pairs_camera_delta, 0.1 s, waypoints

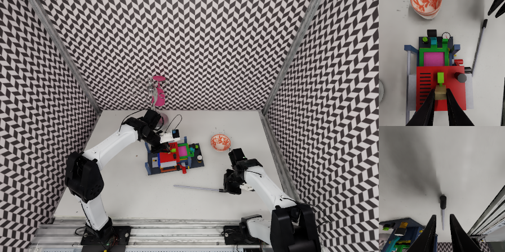R 173 292 823, -24 58 78, -13 77 -62, 26. L -107 113 856, 49 49 72, 17 76 -63, 20. Camera 880, -1 -63 -77

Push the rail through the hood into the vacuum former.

R: position x=-4 y=+8 z=+10 rotation rx=-0.4 ry=-0.3 rz=-0.4 grip=+1 | L: position x=+2 y=+6 z=+6 rotation rx=+0.2 ry=-0.2 rz=+0.2 grip=-12
